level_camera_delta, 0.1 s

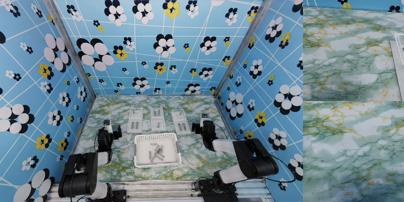R 365 803 486, 12 51 85, 99 -9 -9, 93. L -260 775 439, -5 35 93, 100 -4 7, 93. Camera 878, 1 75 66, 100 -1 0

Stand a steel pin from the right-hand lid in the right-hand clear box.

R480490504485496502487 L526494494503508499500
